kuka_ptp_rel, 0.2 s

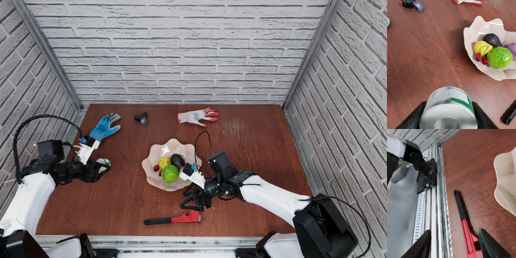R joints 36 76 39 -17 -52 -13, 164 -28 136, -17 85 -50, 85 -13 -50, 55. L joints 18 66 47 -43 38 30, 282 284 160, 53 -47 -70, -46 -86 23, 53. Camera -118 -48 870, 63 -1 -77, -1 -100 1

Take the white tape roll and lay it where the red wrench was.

R: PTP_REL {A1 3.17, A2 0.14, A3 0.45, A4 -1.83, A5 5.56, A6 -5.33}
R: GRIP(49.6)
L: PTP_REL {A1 3.29, A2 2.87, A3 1.49, A4 -1.81, A5 -3.84, A6 1.56}
L: GRIP(31.6)
